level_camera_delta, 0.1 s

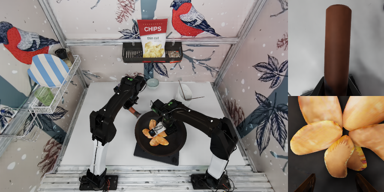R 129 772 380, 6 100 6, -49 -3 87, 63. L -115 701 510, -29 94 19, 60 2 80, 31. Camera 884, -1 77 64, 100 1 0

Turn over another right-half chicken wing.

R502505506503499499501 L500500500500500500493
